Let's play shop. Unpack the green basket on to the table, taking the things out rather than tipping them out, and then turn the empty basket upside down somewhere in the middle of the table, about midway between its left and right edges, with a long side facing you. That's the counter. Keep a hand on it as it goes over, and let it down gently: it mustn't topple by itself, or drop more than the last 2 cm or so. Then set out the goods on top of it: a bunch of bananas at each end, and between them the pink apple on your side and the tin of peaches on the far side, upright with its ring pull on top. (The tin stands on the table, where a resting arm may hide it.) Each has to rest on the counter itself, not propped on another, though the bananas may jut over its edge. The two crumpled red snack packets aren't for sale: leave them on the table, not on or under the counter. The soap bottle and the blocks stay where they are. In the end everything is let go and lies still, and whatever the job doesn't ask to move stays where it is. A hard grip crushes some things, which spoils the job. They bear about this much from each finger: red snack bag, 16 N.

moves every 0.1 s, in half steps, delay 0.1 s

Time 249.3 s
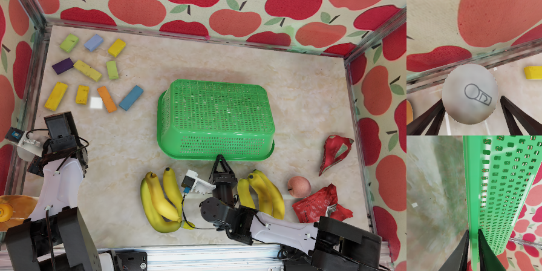C572 R548691286500528596501404528013 L420699289436575518529502596089

R504530496489492491490
R498520496491492491490
R494510497495492491490
R492502497497494494490
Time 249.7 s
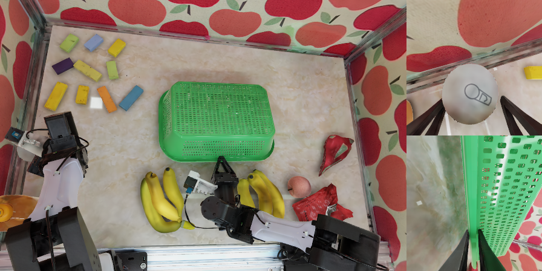C572 R550695286500532595500405532013 L420699289436575518529502596089

R490500497498494496490
R490498497498494496490
R490498497498494496490
R490498499
R492498499
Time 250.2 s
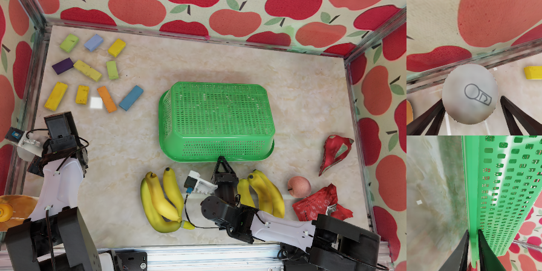C572 R550695286500532595499405532013 L420699289436575518529502596089

R492498499
R492498499
R494498499
R496498498
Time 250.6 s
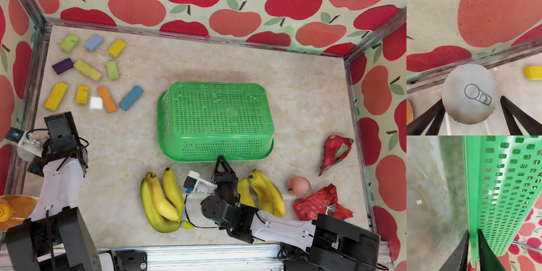C572 R550695286500533595498405533013 L420699289436575518529502596089

hold
hold
hold
R500496502502500500540 L494500497
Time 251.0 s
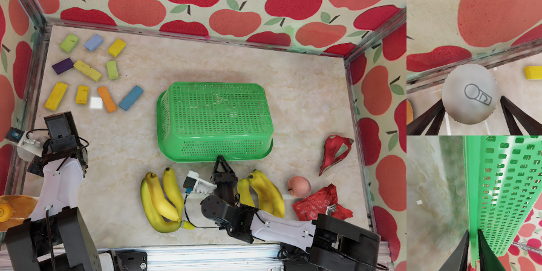C572 R549695286499533594498406533013 L420699289436575518529502596089

R499494506504500500540 L487500494
R507480513509508505540 L482500496
R515450526524522515538 L480500500
R520444533526526517532 L483502506
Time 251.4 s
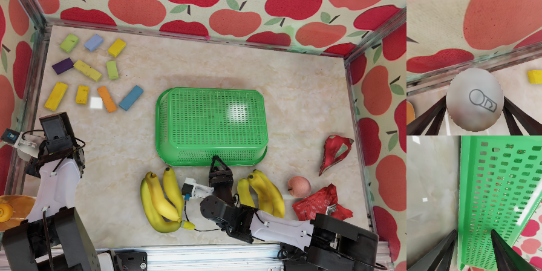C572 R547700284492541591486409540066 L418699288436575517527502596089

R521456531522524515514 L482502512
R521468529518522514500 L490500515
R521466531520522516500 L496496514504506498500
R521470525518524518500 L503496512502506498500
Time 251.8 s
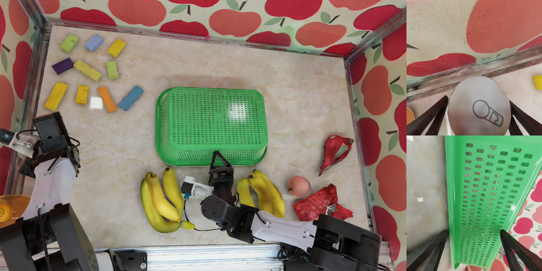C572 R546697285492539592485408537087 L415700288435575516527503596089

R522476519514524520500 L503498510
R525478509512526520500 L503498508
R526480499510526519500 L503498508
R526478485510526517500 L501498506
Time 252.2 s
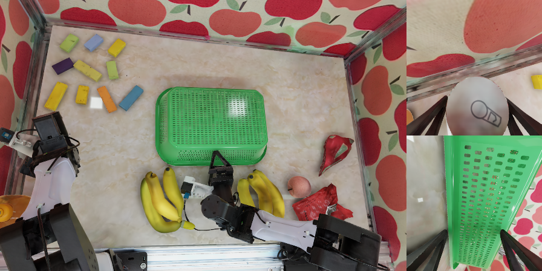C572 R546697285492539592486408537088 L415700289436575517528503596089

R528478471510524515500 L501496506
R527476473511522511500 L500496504
R528476487513522512500 L500496502
R532476504515524510500
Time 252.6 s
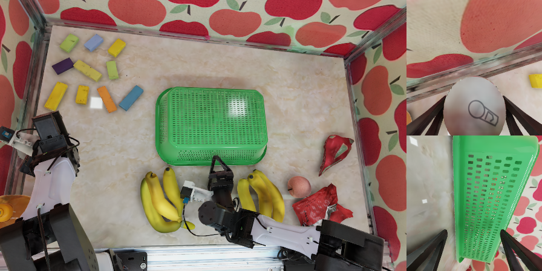C572 R546697281491541591489409540088 L415700290437575518530502595089

R531476508517524510500
R529474507517524510500
R529474509517522510500
R529474509517522506500
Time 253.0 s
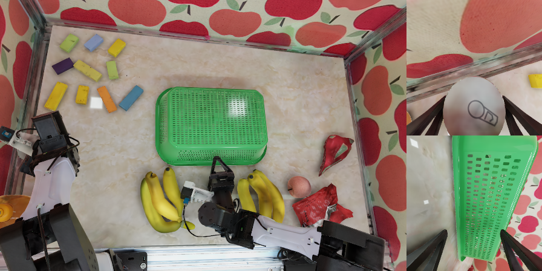C572 R546697281492541591491409541088 L415700290437575518530502595089

R527476509516520504500
R525478509514516502500
R525478511514516500500
R523478511514514500500
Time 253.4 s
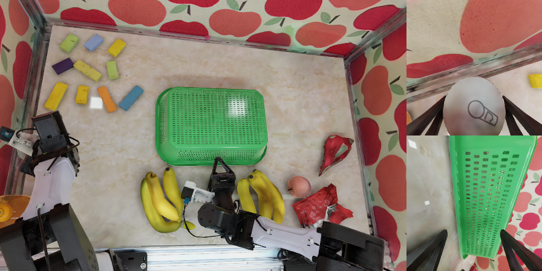C572 R547697280493541591495409540088 L415700290437575518530502595089

R521478512512512499500
R515478512512512499500
R509478511510508501500
R499480508507506505500
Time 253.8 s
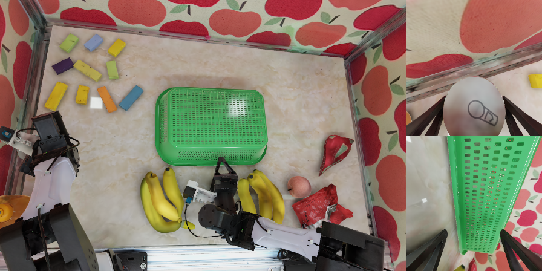C572 R549697280497538592493408538088 L415700290437575518530502595089

R495482505505502507500
R491486505503500506500
R489488505503500506500
R490490503501500506500
